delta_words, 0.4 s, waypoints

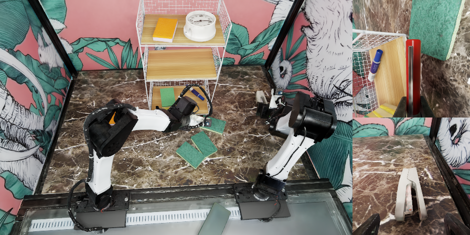R 449 781 619, 6 42 90, 100 0 -6, 79. L 69 773 536, 37 71 60, -13 68 -72, 15. Camera 838, 0 82 57, 100 0 0

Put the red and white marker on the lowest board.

R right 1 up 3 away 3 tipaway 1 ccw 1 open 1 L right 13 up 17 away 18 tipaway 5 tipright 1 close 15
